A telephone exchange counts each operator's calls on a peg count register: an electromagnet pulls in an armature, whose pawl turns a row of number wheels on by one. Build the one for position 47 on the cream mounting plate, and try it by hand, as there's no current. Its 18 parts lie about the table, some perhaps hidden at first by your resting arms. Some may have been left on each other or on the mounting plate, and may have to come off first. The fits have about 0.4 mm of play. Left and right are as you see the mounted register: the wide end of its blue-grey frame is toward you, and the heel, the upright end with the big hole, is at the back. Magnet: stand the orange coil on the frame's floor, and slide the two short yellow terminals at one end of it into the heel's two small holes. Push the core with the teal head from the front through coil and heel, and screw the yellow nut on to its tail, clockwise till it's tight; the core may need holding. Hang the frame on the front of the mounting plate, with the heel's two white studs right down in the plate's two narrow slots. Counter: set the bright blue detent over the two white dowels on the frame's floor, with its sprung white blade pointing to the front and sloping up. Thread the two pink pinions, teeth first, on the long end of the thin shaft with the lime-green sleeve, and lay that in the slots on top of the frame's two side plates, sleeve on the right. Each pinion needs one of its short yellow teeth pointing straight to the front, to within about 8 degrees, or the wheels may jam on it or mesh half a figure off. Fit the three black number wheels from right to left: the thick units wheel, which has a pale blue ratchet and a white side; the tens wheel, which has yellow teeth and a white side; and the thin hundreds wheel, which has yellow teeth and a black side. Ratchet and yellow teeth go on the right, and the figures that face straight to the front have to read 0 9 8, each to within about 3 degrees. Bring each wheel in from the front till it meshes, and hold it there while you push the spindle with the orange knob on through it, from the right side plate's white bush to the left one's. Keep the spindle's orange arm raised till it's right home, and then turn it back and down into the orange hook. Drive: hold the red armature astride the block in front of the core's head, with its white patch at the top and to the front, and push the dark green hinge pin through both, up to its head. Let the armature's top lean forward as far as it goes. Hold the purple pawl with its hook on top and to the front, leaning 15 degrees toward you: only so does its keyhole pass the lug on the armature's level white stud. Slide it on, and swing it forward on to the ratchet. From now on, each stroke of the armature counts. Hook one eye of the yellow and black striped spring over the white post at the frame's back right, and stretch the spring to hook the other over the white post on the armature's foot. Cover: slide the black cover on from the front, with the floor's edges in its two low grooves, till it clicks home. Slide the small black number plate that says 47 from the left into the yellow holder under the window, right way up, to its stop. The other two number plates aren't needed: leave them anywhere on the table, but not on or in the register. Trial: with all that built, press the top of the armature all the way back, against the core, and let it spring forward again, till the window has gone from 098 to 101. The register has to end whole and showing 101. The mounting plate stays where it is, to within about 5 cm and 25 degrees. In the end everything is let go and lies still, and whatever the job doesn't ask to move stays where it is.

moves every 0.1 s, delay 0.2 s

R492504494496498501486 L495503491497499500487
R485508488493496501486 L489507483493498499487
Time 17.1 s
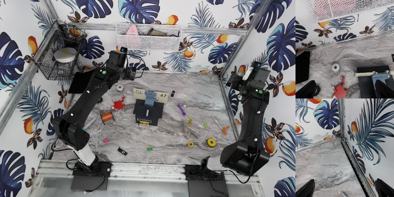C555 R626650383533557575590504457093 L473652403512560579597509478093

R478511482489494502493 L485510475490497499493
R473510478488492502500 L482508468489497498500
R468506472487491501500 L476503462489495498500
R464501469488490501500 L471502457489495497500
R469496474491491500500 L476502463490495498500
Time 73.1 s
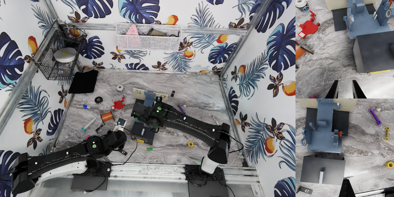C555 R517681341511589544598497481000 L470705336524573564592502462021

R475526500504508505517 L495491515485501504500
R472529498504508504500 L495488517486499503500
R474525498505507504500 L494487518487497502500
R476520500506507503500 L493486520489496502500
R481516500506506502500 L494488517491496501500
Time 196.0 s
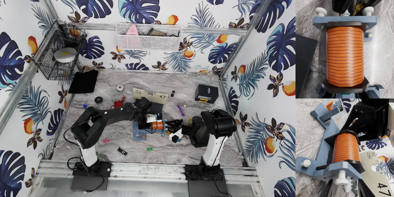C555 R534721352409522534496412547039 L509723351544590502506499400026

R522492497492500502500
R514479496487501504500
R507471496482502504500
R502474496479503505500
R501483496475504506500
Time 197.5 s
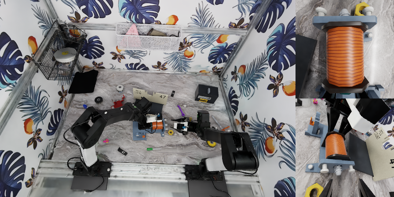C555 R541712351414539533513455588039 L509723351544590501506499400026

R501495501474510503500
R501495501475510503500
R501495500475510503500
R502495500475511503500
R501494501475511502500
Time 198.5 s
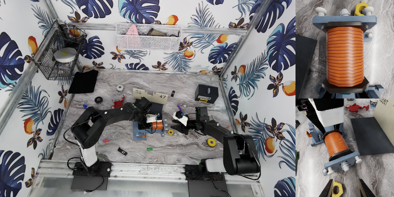C555 R542713350420555525535509593039 L509723351544590501506499400026

R501494502476513501500
R501496501476513501500
R501498500476514500500
R501498500476514500500
R501498501476514499500
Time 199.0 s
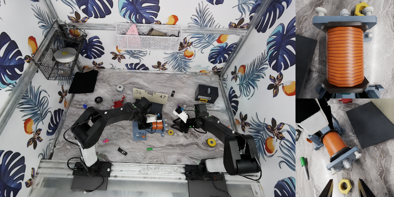C555 R543712349424562520547531582039 L509723351544590501506499400026

R501498502476514499500
R501498502476514498500
R501498501476515498500
R501498501476515498500
R501499501476516497500
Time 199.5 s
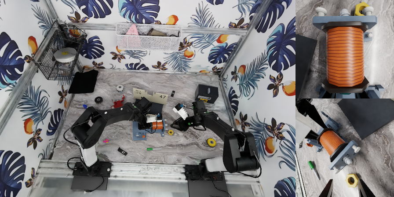C555 R543712349429570513560549564039 L509723351544590501506499400026

R501499501477516497500
R501498501477516496500
R501498501478516496500
R501498502478516496500
R501499501478517495500
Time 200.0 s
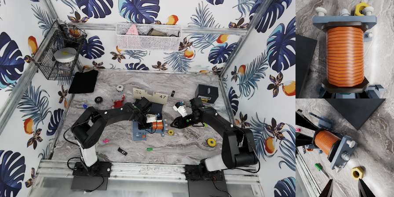C555 R543712349435576505571558540039 L509723351544590501506499400026

R502499501478517495500
R501499501478517494500
R502499501479517493500
R501499500479517493500
R502499500479518492500
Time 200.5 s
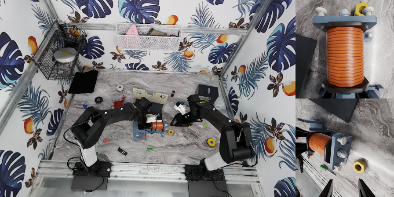C555 R544712348442581497580558513039 L509723351544590501506499400026

R502499500479518492500
R502499500480518491500
R502499499480518491500
R502499499480518490500
R502500498480518489500
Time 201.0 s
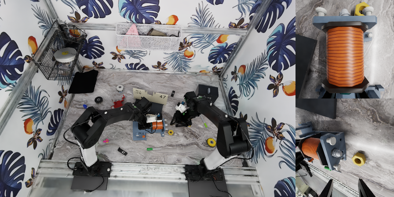C555 R544712348450585488586549487039 L509723351544590501506499400026

R503500498481518488500
R503500497481519487500
R503500498482519487500
R503501498482519486500
R503502498482519486500
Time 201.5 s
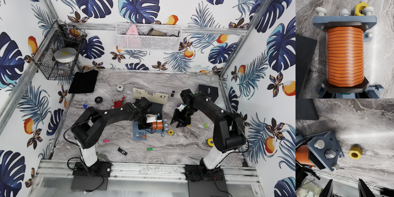C555 R545712348459589478587532463039 L509723351544590501506499400026

R503503498483518486500
R503504499484518486500
R502507499487515489500
R502509499489512492500
R502510499492510494500
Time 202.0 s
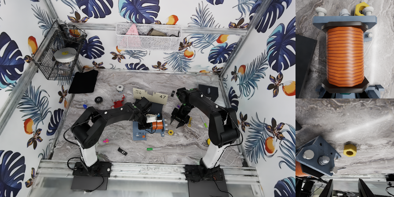C555 R545713348468590470583511445039 L509723351544590501506499400026

R501510500493508496500
R501510501494507497500
R500511501494506497500
R500510501495506497500
R500507502497505498500
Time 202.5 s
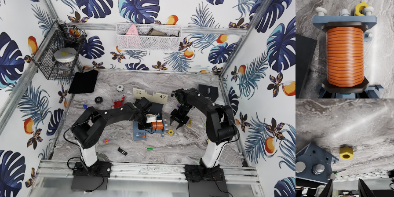C555 R545717347471589466580503440039 L509723351544590501506499400026

R500504502498504499500
R500504501497503499500
R500503501497503500500
R500503501497503500500
R500502501498503500500
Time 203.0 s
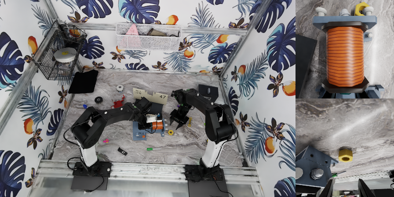C555 R545718347472589465580502439039 L509723351544590501506499400026

R499500501499503500500
hold
hold
hold
hold
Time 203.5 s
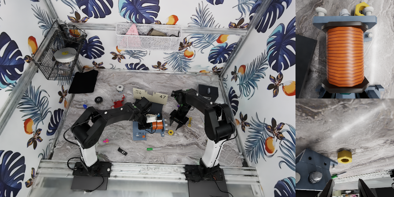C555 R545719347472589464578499438039 L509723351544590501506499400026

R497510502503499503500
R495520504506497504500
R496520502505497504500
R498521497503497503500
R498520496503497503500
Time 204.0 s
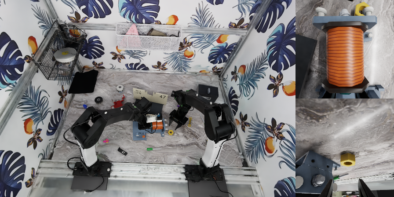C555 R545722348470589467578503437039 L509723351544590501506499400026

R499520493502496502500
R499518492501497501500
R498515493500497501500
R497513492
R497511492
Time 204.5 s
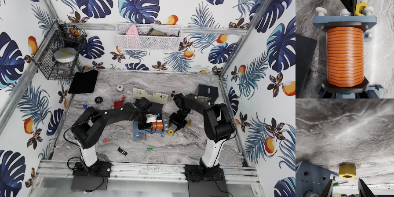C555 R544727347468589468578506438039 L509723351544590501506499400026

R497510491
R498510491
R498512489
R498510490498498499500
R498508492
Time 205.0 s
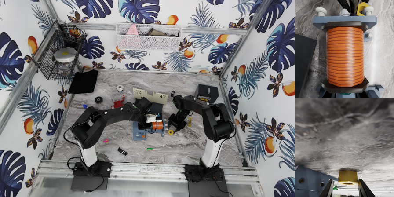C555 R544730346468589468579506439039 L509723351544590501506499400026

R499505494
R500504495
R500503495
R500503495
R500503495
R500503495
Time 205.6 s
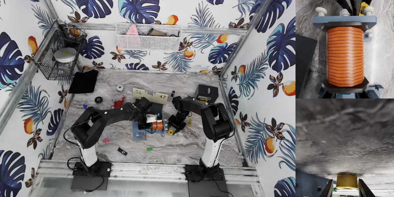C555 R543731345469589467579506439039 L509723351544590501506499400026

R501502497
hold
hold
R500500500500500500476
R500500500500500500476
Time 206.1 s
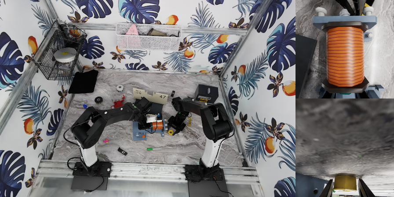C555 R543732344469589466580505440039 L509723351544590501506499400026

R500500500500500500486
R500500500500500500486
R500500500500500500486
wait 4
R504488502500498501490
R508477504500496502490
R507476506503494505490
R504478509507492508490
R501482509509491510490
